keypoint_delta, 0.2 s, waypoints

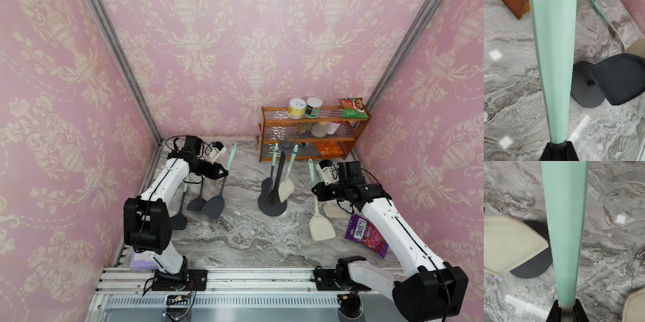R 290 699 412, -33 79 51, 94 21 27, 11. L -76 691 490, 69 68 23, 65 -46 -61, 11. Camera 877, 0 78 63, 100 1 0

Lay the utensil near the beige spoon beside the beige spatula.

R509522528522526467503521459 L496527504469531494478522474
